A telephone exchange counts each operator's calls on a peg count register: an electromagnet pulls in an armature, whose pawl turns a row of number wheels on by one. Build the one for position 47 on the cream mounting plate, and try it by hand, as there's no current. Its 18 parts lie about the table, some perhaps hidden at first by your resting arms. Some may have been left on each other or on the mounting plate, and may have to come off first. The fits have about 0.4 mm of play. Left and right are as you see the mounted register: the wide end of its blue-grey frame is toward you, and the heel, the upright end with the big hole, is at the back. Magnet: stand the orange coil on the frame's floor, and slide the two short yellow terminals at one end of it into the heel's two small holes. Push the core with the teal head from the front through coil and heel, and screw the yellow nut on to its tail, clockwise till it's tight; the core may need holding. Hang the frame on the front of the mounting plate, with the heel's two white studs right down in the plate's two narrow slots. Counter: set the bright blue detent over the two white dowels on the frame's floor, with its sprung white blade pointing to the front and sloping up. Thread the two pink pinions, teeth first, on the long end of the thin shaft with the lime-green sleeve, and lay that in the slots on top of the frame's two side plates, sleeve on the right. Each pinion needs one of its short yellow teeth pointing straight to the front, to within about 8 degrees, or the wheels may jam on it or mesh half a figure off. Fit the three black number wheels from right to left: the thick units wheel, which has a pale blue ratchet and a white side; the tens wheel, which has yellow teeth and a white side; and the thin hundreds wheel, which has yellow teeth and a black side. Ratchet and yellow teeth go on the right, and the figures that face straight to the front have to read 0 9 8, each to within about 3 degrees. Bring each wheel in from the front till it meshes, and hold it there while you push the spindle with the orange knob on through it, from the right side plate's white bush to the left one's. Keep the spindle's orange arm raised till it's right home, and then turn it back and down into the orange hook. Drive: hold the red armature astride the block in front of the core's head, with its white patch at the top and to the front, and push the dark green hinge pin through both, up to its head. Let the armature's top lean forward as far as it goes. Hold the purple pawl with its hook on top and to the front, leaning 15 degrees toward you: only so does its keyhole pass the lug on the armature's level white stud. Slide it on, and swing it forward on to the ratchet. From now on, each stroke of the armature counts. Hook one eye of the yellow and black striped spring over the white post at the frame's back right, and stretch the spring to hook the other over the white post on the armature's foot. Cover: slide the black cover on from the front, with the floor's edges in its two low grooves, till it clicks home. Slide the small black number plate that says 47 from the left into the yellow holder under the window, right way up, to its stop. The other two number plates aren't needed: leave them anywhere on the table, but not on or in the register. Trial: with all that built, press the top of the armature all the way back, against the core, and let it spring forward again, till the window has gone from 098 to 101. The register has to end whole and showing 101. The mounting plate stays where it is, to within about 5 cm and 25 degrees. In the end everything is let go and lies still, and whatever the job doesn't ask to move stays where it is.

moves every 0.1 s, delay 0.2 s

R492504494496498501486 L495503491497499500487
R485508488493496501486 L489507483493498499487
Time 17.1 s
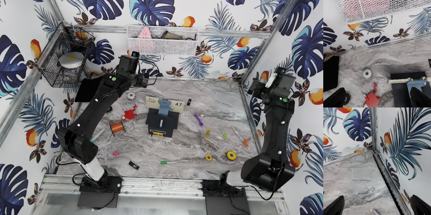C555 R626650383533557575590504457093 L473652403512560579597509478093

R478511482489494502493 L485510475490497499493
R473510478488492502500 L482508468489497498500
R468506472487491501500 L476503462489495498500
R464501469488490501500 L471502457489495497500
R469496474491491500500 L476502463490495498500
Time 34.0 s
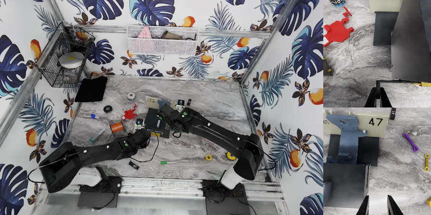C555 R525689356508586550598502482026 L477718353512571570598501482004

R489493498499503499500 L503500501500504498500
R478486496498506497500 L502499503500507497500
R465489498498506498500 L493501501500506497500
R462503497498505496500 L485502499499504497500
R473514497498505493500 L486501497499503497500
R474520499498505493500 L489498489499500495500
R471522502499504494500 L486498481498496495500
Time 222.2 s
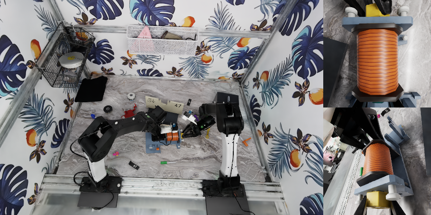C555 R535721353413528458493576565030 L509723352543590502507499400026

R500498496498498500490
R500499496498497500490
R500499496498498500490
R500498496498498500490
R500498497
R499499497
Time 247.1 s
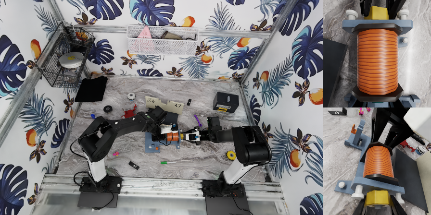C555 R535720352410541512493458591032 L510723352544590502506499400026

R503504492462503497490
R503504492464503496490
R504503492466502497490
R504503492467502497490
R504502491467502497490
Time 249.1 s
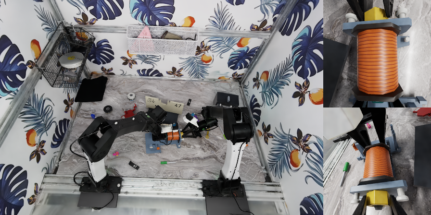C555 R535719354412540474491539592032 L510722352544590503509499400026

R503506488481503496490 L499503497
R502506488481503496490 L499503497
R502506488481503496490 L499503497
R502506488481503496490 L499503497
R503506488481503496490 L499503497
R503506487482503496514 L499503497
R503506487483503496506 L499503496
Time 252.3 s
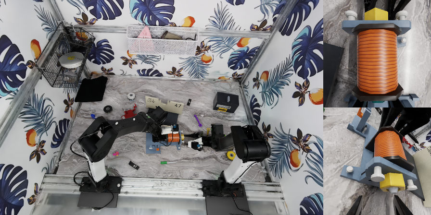C555 R540726350411537527497436577043 L511723350545590500505498400026

R499478508540496505500
R500483506530498503500
R501487505520499501500
R502489506513500500500
R501491505510499499500
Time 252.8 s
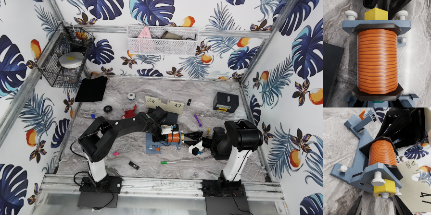C555 R539723350408522533499416554043 L511723350545590500505498400026

R501491504510499500500
R501491504509499500500
R501491504509499500500
R501491503509499500500
R501491503509499500500
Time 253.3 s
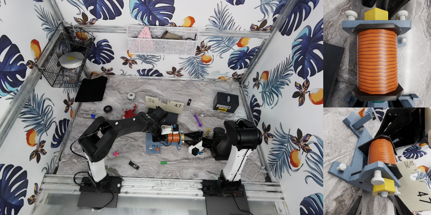C555 R539723351409522534499415553043 L511723350544590500505498400026

R501491503508499500500
R500493501506498500500
R499494500504498500500
R499494500503498500500
R499495500
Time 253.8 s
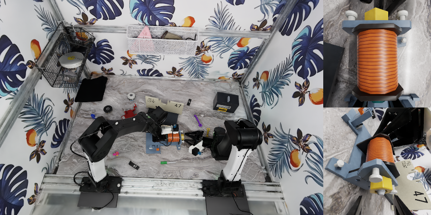C555 R540722352409521536498412548043 L511723350544590500505498400026

R499498499
hold
hold
hold
hold
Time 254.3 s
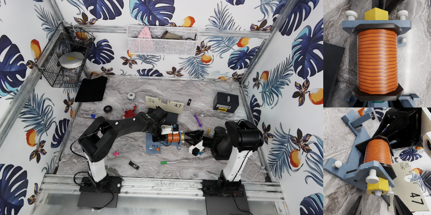C555 R539721352409521535497411546043 L511723350544590501505498400026

hold
hold
hold
R499501499496501500500
R499503498492501500500
R498502498490501500500
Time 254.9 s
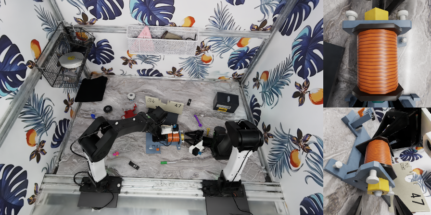C555 R539721352408521534497412547043 L511723350544590501505498400026

R498502498489501499500
R498503498488502499500
R498504498487502499500
R497505498487502499500
R497504500488502498500
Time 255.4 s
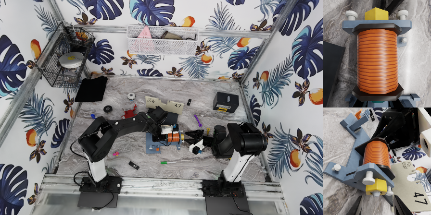C555 R539720351408523533498416554043 L511723351544590501505498400026

R495503501492502498500
R493502501495502499500
R491504500496502499500
R491504500497502499500
R494505500497503499500
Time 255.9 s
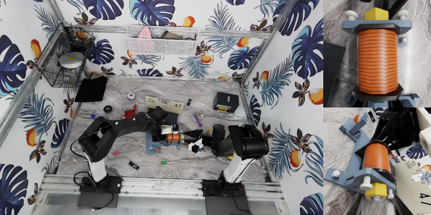C555 R537720351408526531498420560043 L510723351544590501505498400026

R497506500497503499500
R499507499496503499492
R499507499497502499492
R499507499497502499484
R499506499498502499484 L501500497
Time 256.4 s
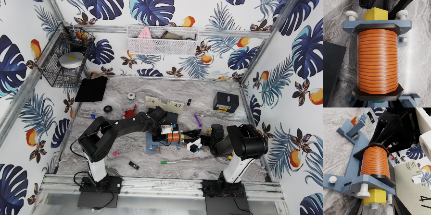C555 R536719351409526531498420560036 L510723351544590502506499400026

R499504500499501499484 L501500497
R500503500499501499484 L501500497
R500503500499501499492 L501500497
R500503500498501499492 L501500498
R500503500499501499492 L501500497
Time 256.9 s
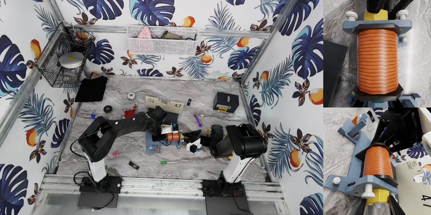C555 R536720351409526532499421561029 L510723351544590502506499400026

R500503500 L501500497
R500503499 L501500498
R500503499 L501500498
R500503499
R500503499
R500503499
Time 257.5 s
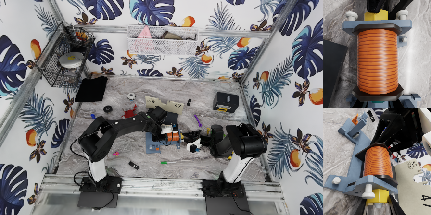C555 R536720351409526532499420561029 L510723352544590502506499400026

R500502499
R500502499
R500502499
R500502499
R500502499
R500502499
R500504497490500499490
R500506495481500499490
R499505496476500498490
R499504496473500498490
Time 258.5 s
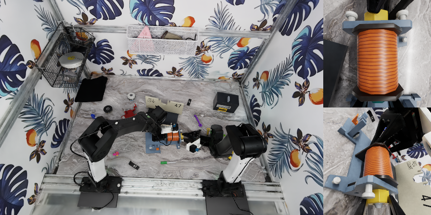C555 R536720351409527531498422563029 L510723352544590502506499400026

R499504495472500498490
R500504495472500498490
R500503496473500498490 L501500498
R500502498475501498490 L502500498
R501502497480501499490 L502500498
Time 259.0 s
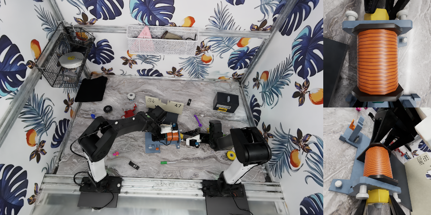C555 R535720352409535522496439580029 L509723352543590502508499400026

R502503495483502499490 L503500497
R502503494486502500490 L503501496
R502503494487503500490 L503501496
R502503494487503500490 L503501496
R502503494487503500490 L503501496
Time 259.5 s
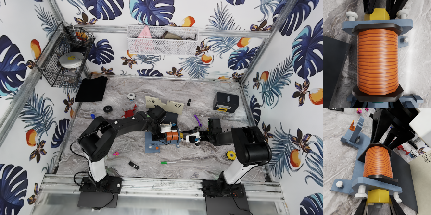C555 R535719353409537519495444583029 L509722352543590503508499400026

R502503494487503500490 L503501496
R502503494488503500490 L503501496
R502503494489503500490 L503501496
R501504494490502500490 L503501496
R501504495491502500490 L502501496
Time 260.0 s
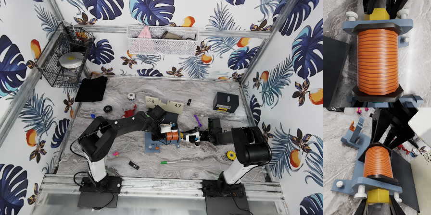C555 R535719353409538519495447585029 L509722352543590503507499400026

R501504496492502500490 L502501497
R501504496493501500490 L502501497
R501504496494501500490 L502501497
R501504496495501500490 L502501497
R501504496495501500490 L502501497
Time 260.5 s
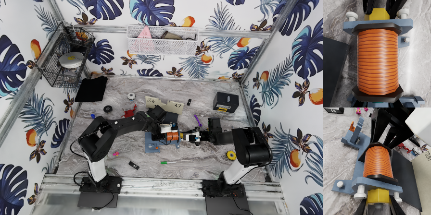C555 R535719353409538518496450586029 L509722352543590503507500400026

R501504496495501500490 L502501497
R501504496496501500490 L502502497
R501504496496501500490 L502502497
R501504497496501500490 L502502497
R501504497496501500490 L502502497
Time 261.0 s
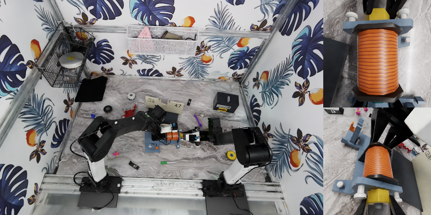C555 R535719353409538518496450587029 L509722352543590503506500400026

R501504495492501499490 L502502497
R501504494487500499490 L502502497
R501504495485500499490 L503502497
R501504495483500498490 L502502497
R501503496483500498490 L503502497
R501503497484500498490 L503502497
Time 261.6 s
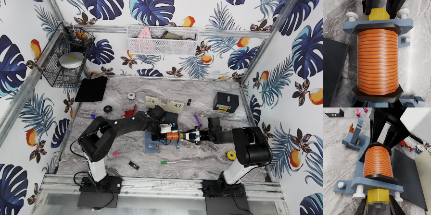C555 R535719352410540515496458591029 L509722352543590502506500400026

R501503497488500499490 L502502498
R501503497492500499490 L502502498
R501502497494500500490 L502502498
R501503498495500500490 L503502498
R501502498496500500490 L502502498
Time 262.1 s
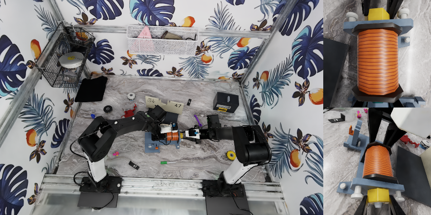C555 R535719352410542511496467594030 L509722352543590502506500400026

R501502497496500500490 L502502498
R500502497497500500490 L502502498
R500503497497500500490 L502502498
R500502497 L502502498
R501503497 L502502498
R501502497 L502502498
R500502497 L502502498
R500502497 L502502498
R500502497 L502502498
R501503497 L502502498
R501503495490500499490 L502502498
R501503493482499498490 L502502498
R501503493478499498490 L502502498
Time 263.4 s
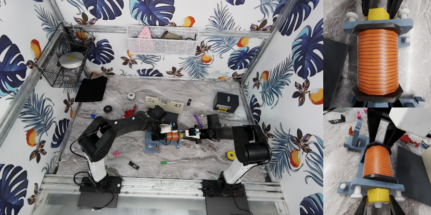C555 R535719352410542510496470595030 L509722352543590502506499400026

R501502493476499498490 L502502498
R502502492476499497490 L502502498
R502503492476499497490 L502503498
R502503493477499497490 L502503498
R501504493479499497490 L502503498
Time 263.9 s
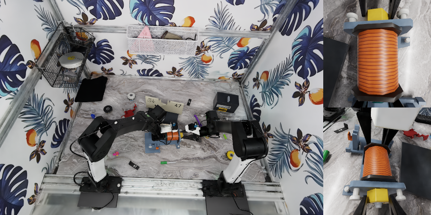C555 R535719353410544498496495600031 L509722352544590502508498400026

R501505494487498498490 L502503498
R501506494499496498490 L502503498
R499508496512493498474 L502501500
R497507499519490499479 L502500501
R494505502525489500493 L502500501498497498490
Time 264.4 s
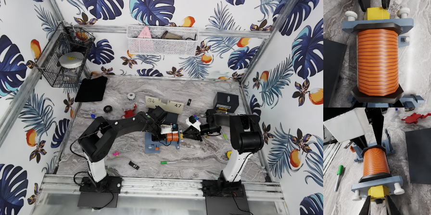C555 R537718352410542489505534594007 L509723351542591502504501400026

R500500500500500500500 L503500502498497497490
R500500500500500500500 L502500502498497498490
R500497507506499502500 L501500502498498498490
R498497513518495504500
R497495519525494507500
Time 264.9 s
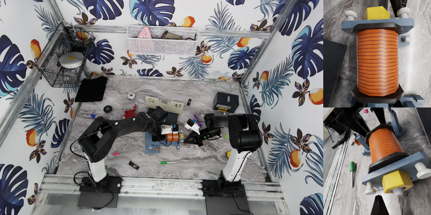C555 R538723343414546478513561578000 L510723351542591503506500400026

R497494522530494508500
R496494523531493509500
R496494524532493509500
R496494524532493509500
R496494522531493509500
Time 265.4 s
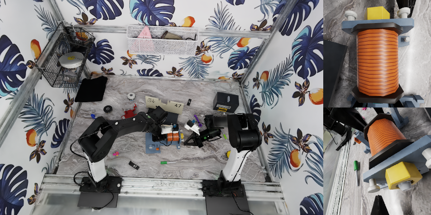C555 R538723342414546477514564575000 L510722351543590503506500400026

R496493520528493508500
R497493517524494507500
R497494513520495506500
R498496507515496504500
R499498503510496503500
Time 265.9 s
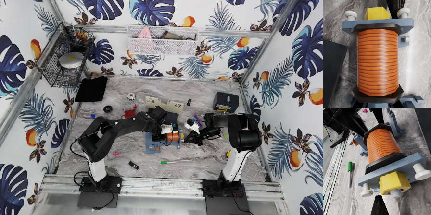C555 R537722346413545483509550586000 L510722351544590502506499400026

R500500501507497502500
R500500501505498501500
hold
hold
hold
